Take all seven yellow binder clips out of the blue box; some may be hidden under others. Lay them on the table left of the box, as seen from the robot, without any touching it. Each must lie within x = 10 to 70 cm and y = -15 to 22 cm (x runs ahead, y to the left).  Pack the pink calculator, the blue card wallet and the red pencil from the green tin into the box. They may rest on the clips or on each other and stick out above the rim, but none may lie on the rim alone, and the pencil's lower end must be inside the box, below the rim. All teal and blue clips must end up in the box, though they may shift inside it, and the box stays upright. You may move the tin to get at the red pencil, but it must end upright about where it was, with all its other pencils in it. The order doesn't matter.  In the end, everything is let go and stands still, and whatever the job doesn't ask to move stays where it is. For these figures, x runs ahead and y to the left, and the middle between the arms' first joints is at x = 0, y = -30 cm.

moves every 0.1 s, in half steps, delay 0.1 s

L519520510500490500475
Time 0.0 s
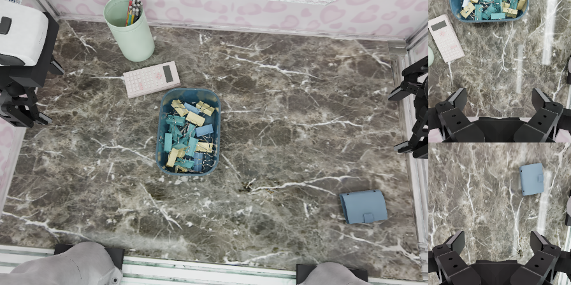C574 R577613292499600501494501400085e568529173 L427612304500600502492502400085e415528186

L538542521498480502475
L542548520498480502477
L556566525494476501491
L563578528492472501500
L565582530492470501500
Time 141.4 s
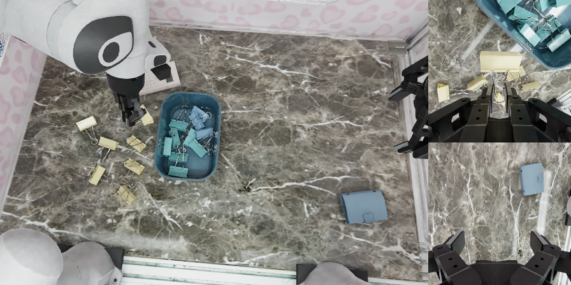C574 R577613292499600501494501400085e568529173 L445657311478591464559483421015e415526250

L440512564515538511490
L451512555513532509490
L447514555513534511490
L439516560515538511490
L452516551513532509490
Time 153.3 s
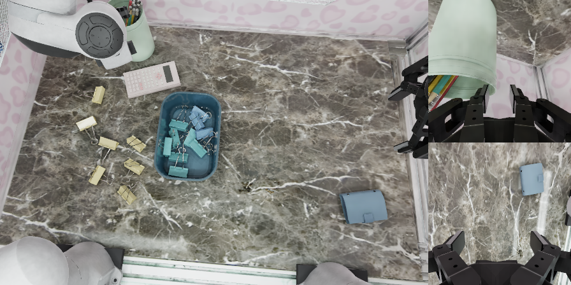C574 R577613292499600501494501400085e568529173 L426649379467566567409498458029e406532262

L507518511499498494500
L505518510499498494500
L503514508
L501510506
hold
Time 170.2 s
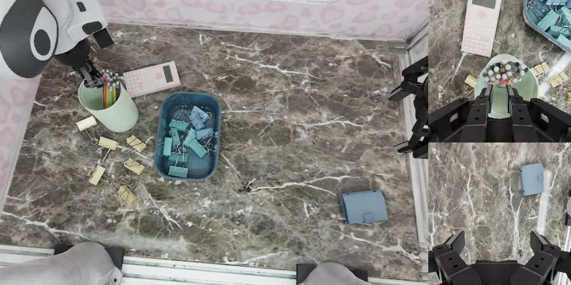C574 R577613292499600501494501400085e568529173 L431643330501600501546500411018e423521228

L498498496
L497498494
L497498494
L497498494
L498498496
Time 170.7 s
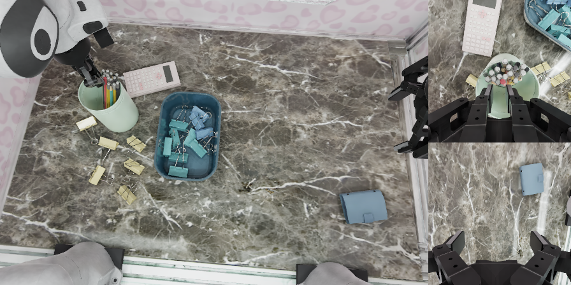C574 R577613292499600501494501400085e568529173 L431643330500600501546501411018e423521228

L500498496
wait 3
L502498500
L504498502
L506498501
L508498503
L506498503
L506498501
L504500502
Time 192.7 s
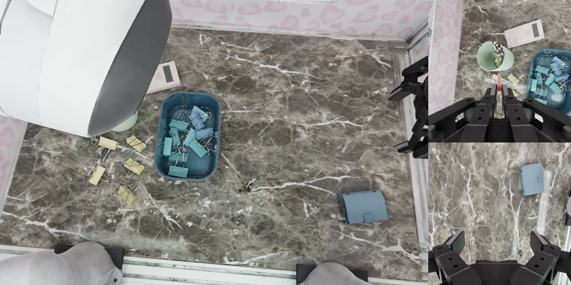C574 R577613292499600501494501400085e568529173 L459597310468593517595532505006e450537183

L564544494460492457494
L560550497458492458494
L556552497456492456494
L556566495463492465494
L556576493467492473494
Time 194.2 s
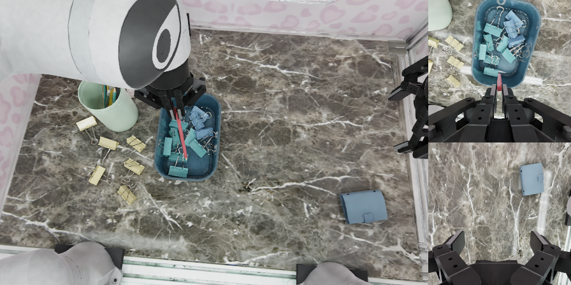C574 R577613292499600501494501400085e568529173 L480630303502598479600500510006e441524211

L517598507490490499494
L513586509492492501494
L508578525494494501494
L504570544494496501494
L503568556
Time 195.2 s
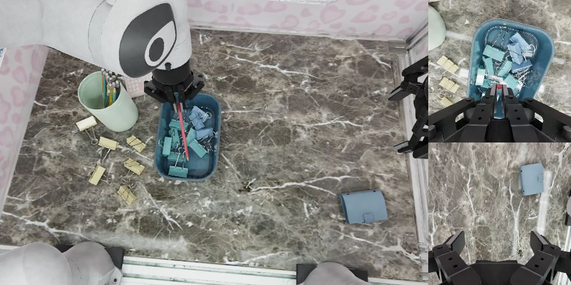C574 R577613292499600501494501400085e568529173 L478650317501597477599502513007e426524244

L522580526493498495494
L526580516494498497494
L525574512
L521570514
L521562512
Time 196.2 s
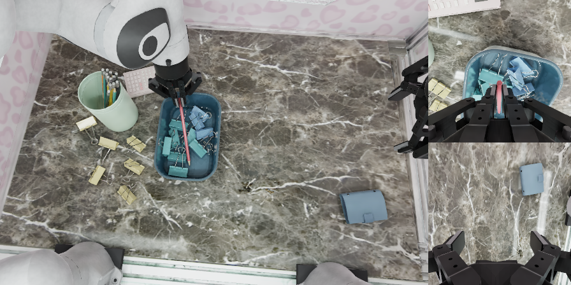C574 R577613292499600501494501400085e568529173 L477664326504597474599500514006e417533264

L520554504
L520554504
L520550502
L522544500
L522540498
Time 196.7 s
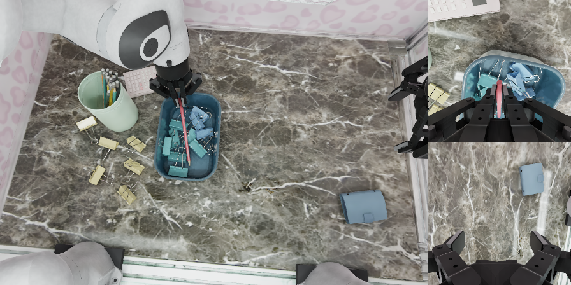C574 R577613292499600501494501400085e568529173 L477666327504597474599500514006e417534266

L522538498
L520536498
L520536498
L518534496
L516526497
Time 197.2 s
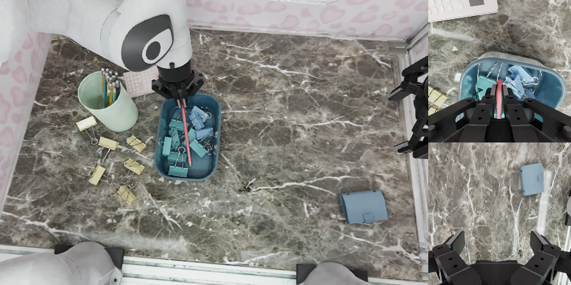C574 R577613292499600501494501400085e568529173 L478669327503597475599501514006e417535268

L510516499
L506504501
L502496504
L498492502
L498492502
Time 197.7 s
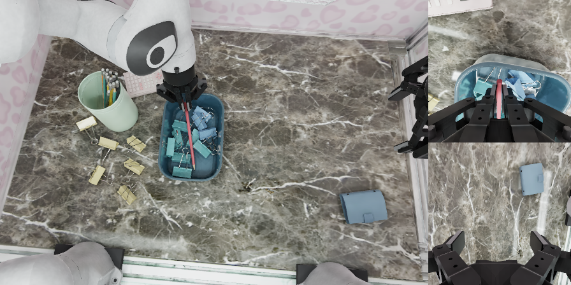C574 R577613292499600501494501400085e568529173 L480672326504596473599500515006e416538272

L496492500
L496494498
L496494498
L496494498
L496494498
L496494498
L496494498502500502514
L496494496502500502511
L496496496500500502511
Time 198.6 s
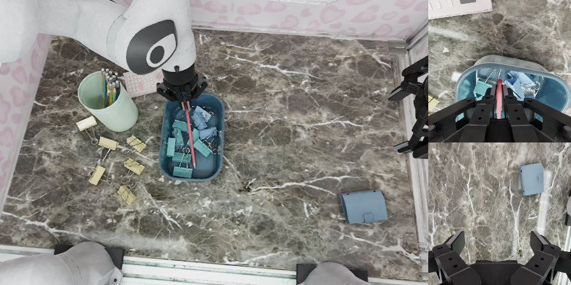C574 R577613292499600501494501400085e568529173 L480672327504597474599500515011e416538271

L495498494
L495502492
L495504492
L495504492
L495502494
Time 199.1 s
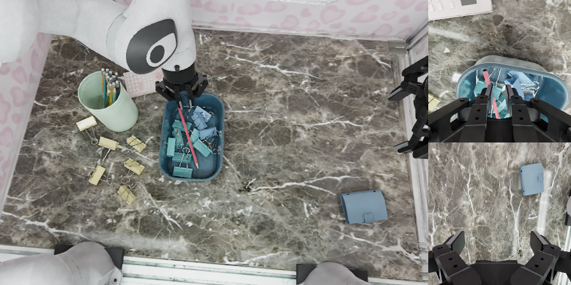C574 R577613292499600501494501400085e568529173 L480671327504597475599500515018e417537271

L498500496
hold
hold
L494500505510496501500
L491502511520492504500
L488504517533486505500
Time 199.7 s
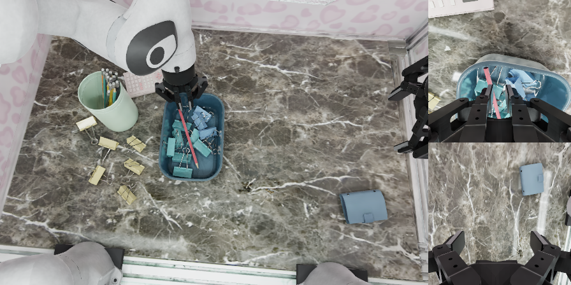C574 R577613292499600501494501400085e568529173 L479671327503597475599501516018e417537270

L482506520539484509500
L481504516537486507500
L485502513533488507500
L487498515522492504500
L486498519514496503500
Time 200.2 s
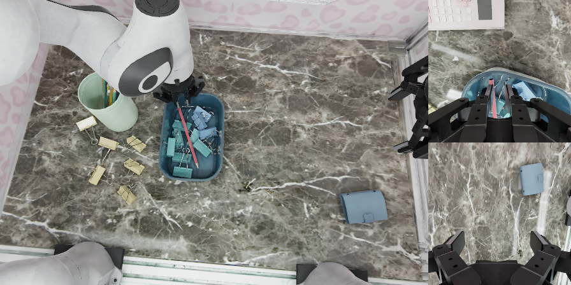C574 R577613292499600501494501400085e568529173 L477673330500600495597501525018e420533265

L486498523508498499500
L488502527
L492504525
L492504525
L493504529
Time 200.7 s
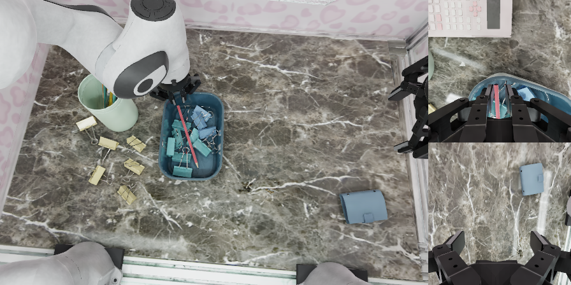C574 R577613292499600501494501400085e568529173 L474672331499600499596502527018e421532263

L491502531
L495502531
L496502526
L500504524
L500504522
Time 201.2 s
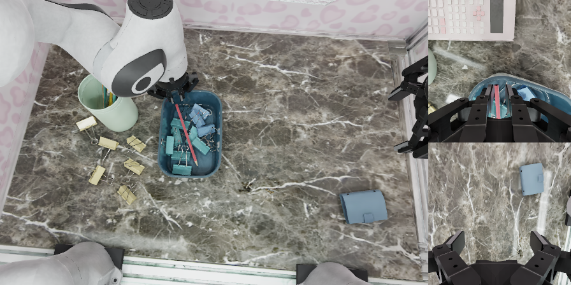C574 R577613292499600501494501400085e568529173 L473672333498600499596502528018e421532263

L500504522
L500504522
L502504520
L505506516
L507508509
L508508503
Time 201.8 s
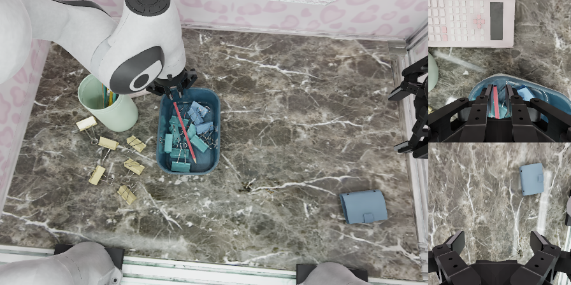C574 R577613292499600501494501400085e568529173 L472671335499600501596501527018e420533264

L506508501
L504508498
L504504498
L502500496
hold
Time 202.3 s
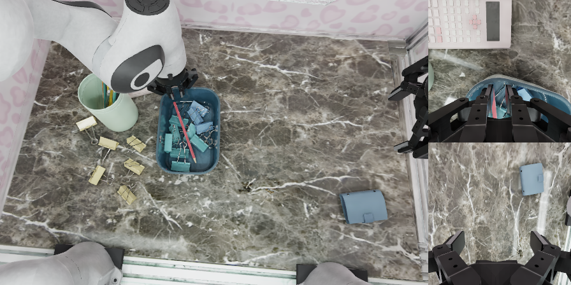C574 R577613292499600501494501400085e568529173 L473673336500600500596500527018e420534265

L500496498
L500496498
L500496498
L500496498
L500496498
L500496498
L500496498
L501482488500514502500
L500468478500528502500
L497452468500540502500
L488442457500546502500
L475438448498550504514
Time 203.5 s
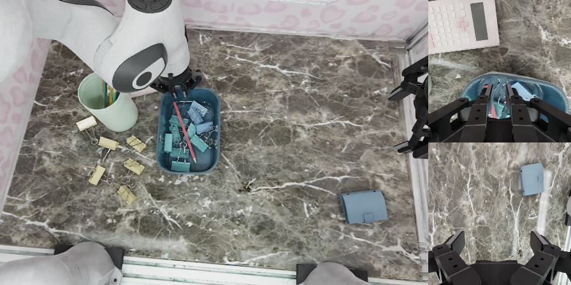C574 R577613292499600501494501400085e568529173 L476669335502600500599498511018e419532263

L465440443497550508514
L455446444493550515514
L449450446491548517500
L447454451490548519500
L445456453488548519500
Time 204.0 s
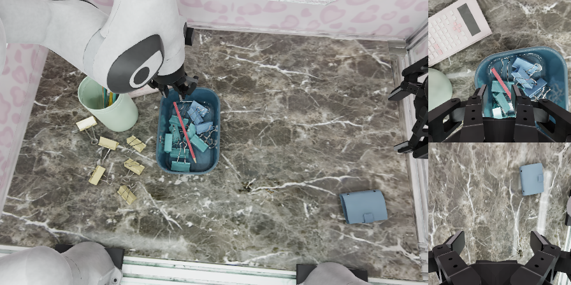C574 R577613292499600501494501400085e568529173 L473659329498600497597501477032e422526251

L446456455488548519500
L446456455486546519500
L446456457486546517500
L448456457488546517500
L448454459488548517500
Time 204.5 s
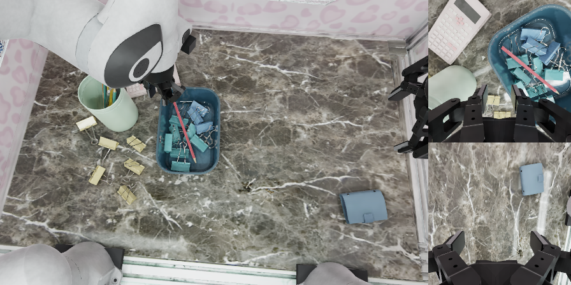C574 R577613292499600501494501400085e568529173 L464652323486599492583508445032e427523241

L448454459488548517500
L450454456488548517500
L452454454488546517500
L451454452488546517500
L451454452488546517500
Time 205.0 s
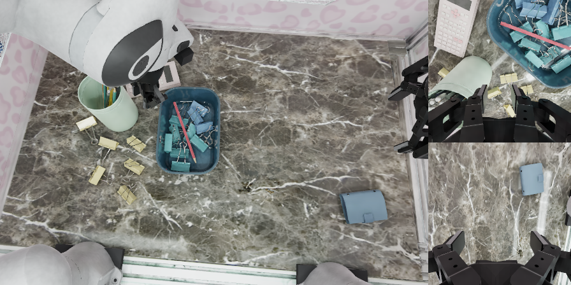C574 R577613292499600501494501400085e568529173 L457644319473596491560509420032e432522230

L450454454487548515500
L450454454487548515500
L448454455489548515500
L448454455489548517500
L446458459489548517500e508510409
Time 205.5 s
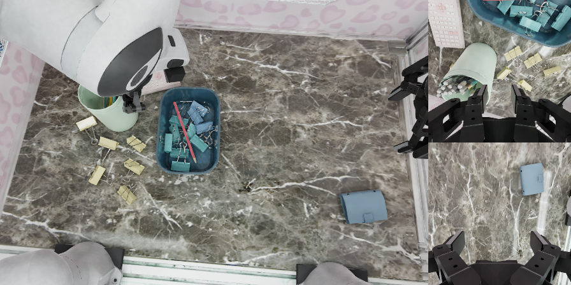C574 R577613292499600501494501400085e568529173 L450637314462592493530505405032e436523219

L442462463490550519500e502510413
L443472471494550521500
L446480477496548522500
L448490483502548524500
L451496488508548523500
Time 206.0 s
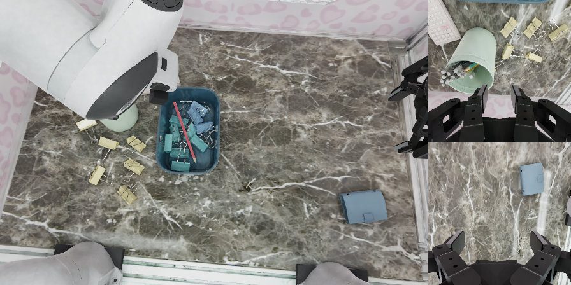C574 R577613292499600501494501400085e568529173 L442631311451587501497500400032e437524208

L451504494510550523500
L449506495510550525500
L450508499510550525500
L450508499510550525500
L454512500512548525500
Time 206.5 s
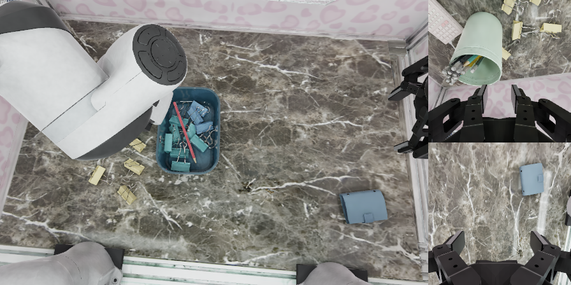C574 R577613292499600501494501400085e568529173 L435633312442579522465501406032e439526200

L456514500512548525500
L462516497510534519500
L466516497507520513500
L468514499507508509500
L472512503507502507500
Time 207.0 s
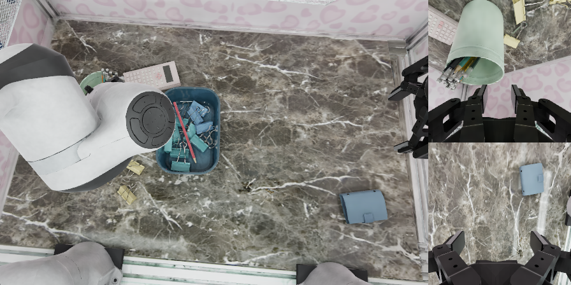C574 R577613292499600501494501400085e568529173 L430638313441571539444499417032e441528195

L476512504507500505500e511500507
L480512502508498503500e507498511
L484518501508498501500
L488522499506496499500
L490522497504496498500
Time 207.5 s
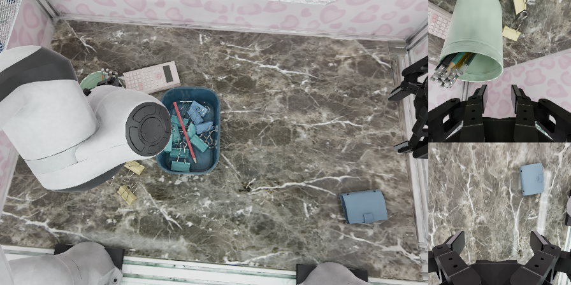C574 R577613292499600501494501400085e568529173 L427638315439567543441498419032e443529196

L493520495502496496500
L497518494502496496500
L497516494502496496500
L497516494502494496500
L497516494502494496500
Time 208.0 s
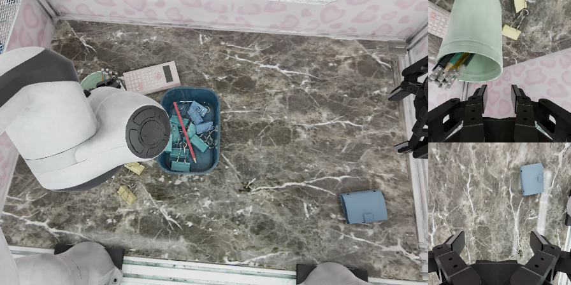C574 R577613292499600501494501400085e568529173 L426639315439566543441498419032e444529196

L497516494502496496500
L500512496
L500506498
hold
hold
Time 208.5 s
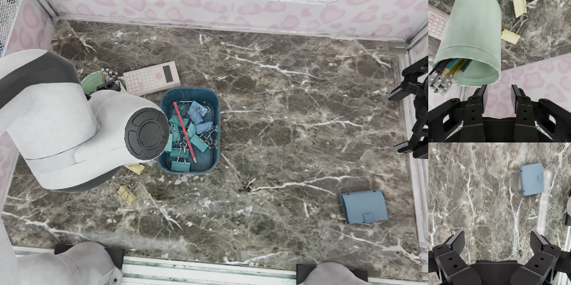C574 R577613292499600501494501400085e568529173 L426641314439567542443500418032e443528198

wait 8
Le475488512
Le450478525
Le427470539
L504506496e410466552
L506512495494498499500e405466563
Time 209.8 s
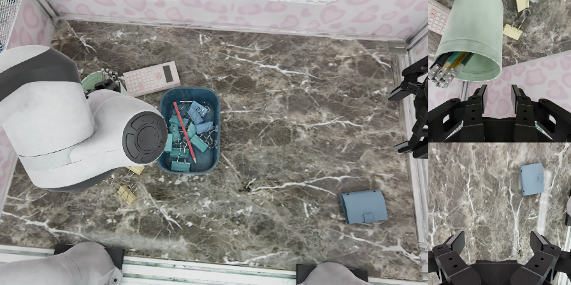C574 R577613292499600501494501400085e568529173 L425639315439566545442502419032e438526199

L506512501e408470569
L505508506
L503502506
L501496506
L496490504
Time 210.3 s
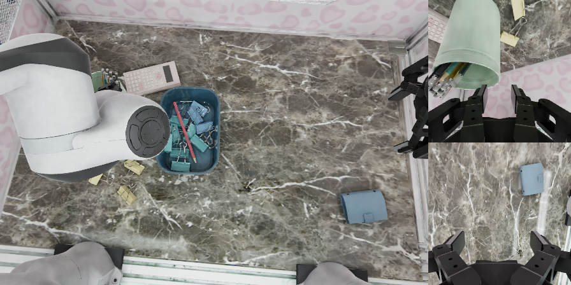C574 R577613292499600501494501400085e568529173 L426642314439568541443499418032e426522209

L496488500
L496490498
L498492496
L498492496
L498494496
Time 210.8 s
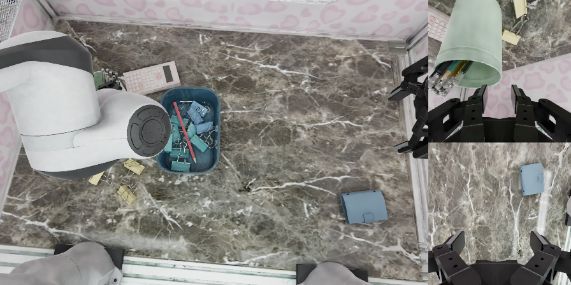C574 R577613292499600501494501400085e568529173 L426642315439567542443499418032e425522210

L496494496
L496494496
L496496496
L495498494
L495500494
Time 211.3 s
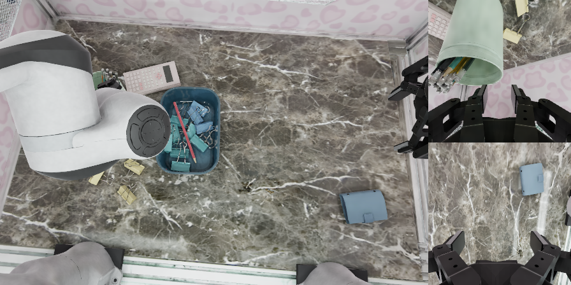C574 R577613292499600501494501400085e568529173 L426641315439567543443500418032e425522209

L497502494
L500502496
hold
hold
hold
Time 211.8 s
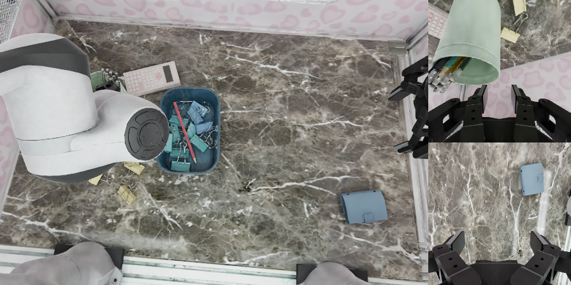C574 R577613292499600501494501400085e568529173 L425641314439567543443500418032e425522208

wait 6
L497514506
L489528509
L489528509
L485538509
L485544511
L487548511498496496500
L491544511498494496500
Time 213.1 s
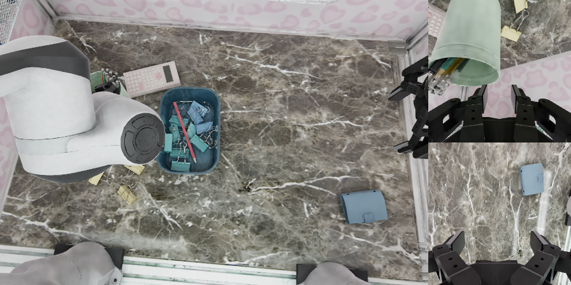C574 R577613292499600501494501400085e568529173 L424643315439566545441500419032e425522209

L493542511498494496500
L493538513498496496500
L493536515
L491536517
L491536517498494498500
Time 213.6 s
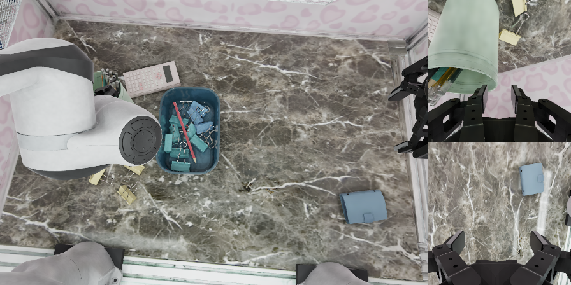C574 R577613292499600501494501400085e568529173 L422646315439566544441500419032e426521213

L495532514498494498500
L499528516500494496500
L502522518
L502518518
L502516518
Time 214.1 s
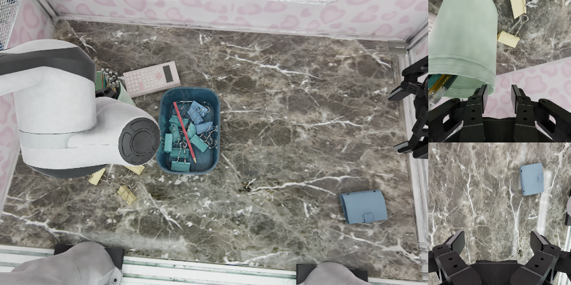C574 R577613292499600501494501400085e568529173 L421649315439566544442500419032e426521216

L499516516
L501518514
L501518508
L502516504
L502508500
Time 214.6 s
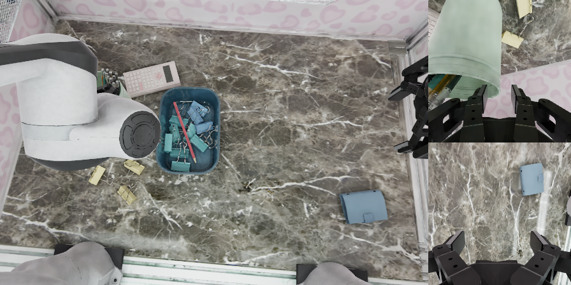C574 R577613292499600501494501400085e568529173 L421650317439567543443501418032e426521220

hold
L498494498
L498492498
L498492498
L498492498
L498492498
L498492498
L498492498
L498492498
L498492498500502502468
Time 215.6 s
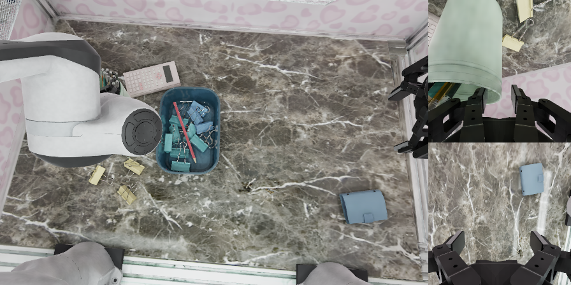C574 R577613292499600501494501400085e568529173 L421652318439568542443500418032e426521222

L498494496500502502468
L498496496500502502469
L497500494498502502484
L497500494498502502494
L499500494498500502494
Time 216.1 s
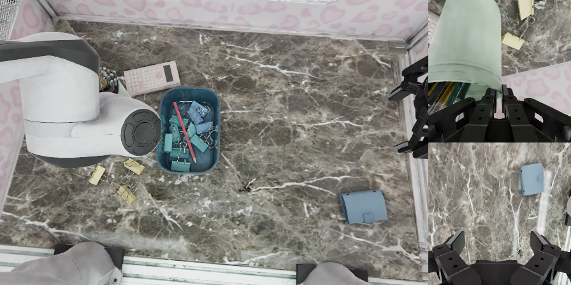C574 R577613292499600501494501400085e568529173 L421651318439567543443501418006e426521221

L500500496498500500494
hold
hold
hold
hold
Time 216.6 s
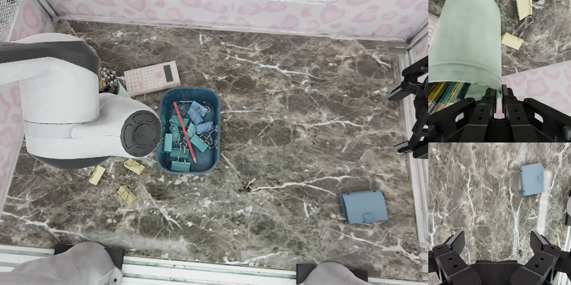C574 R577613292499600501494501400085e568529173 L421651318439567543443500418006e426521221

L500486498
L500474500
L500460502
L500450504
L502452520504504500494
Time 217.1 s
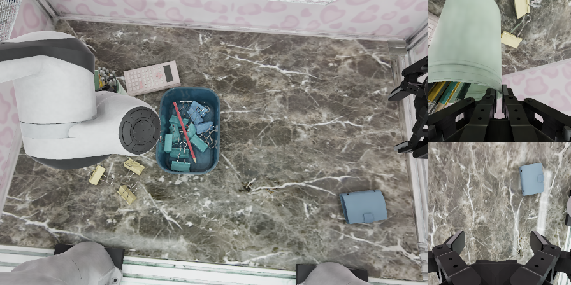C574 R577613292499600501494501400085e568529173 L421648317439568542443499418006e426521219

L503458534504508500494
L507474560502514500494
L512486583500520498494
L512494583500518498494
L511502597500520496494
